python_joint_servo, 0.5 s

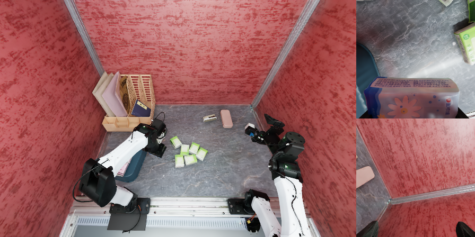R joints -16 42 43 -8 -20 -74, 300 -332 340, 99 6 -11, 13 -29 95, 82. L joints -27 83 67 -66 -1 -4, 244 182 134, 12 -4 -99, -39 -92 -1, 65. Camera -120 59 879, 63 0 -77, 1 -100 0
right.servo_j([-0.275, 0.728, 0.754, -0.136, -0.348, -1.296])
right.gripper.move(0.082)
left.servo_j([-0.471, 1.454, 1.168, -1.148, -0.020, -0.079])
left.gripper.move(0.065)

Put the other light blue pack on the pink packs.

left.servo_j([-0.188, 1.294, 1.136, -1.273, 0.026, 0.145])
left.gripper.move(0.061)
